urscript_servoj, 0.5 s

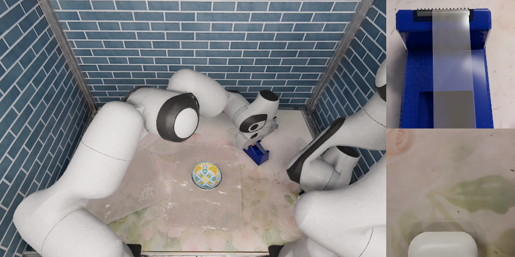R joints -33 19 11 -171 11 180 -107, 234 -401 18, -12 11 -99, 88 47 -5, 37. L joints -30 55 -23 -84 26 133 130, 471 -225 55, -1 0 -100, -55 84 1, 57. Camera -142 41 863, 65 0 -76, 1 -100 0
servoj([-0.5776, 0.3268, 0.1887, -2.9769, 0.1982, 3.1453, -1.8602]) # right
rq_move(134) # right
servoj([-0.5255, 0.9633, -0.3959, -1.4621, 0.4504, 2.3276, 2.2672]) # left
rq_move(68) # left

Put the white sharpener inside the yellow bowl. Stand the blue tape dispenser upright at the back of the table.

servoj([-0.5189, 0.1451, 0.2049, -2.9987, 0.1970, 2.9647, -1.7766]) # right
rq_move(158) # right
servoj([-0.4920, 0.8665, -0.4162, -1.5067, 0.4189, 2.2781, 2.2857]) # left
rq_move(89) # left
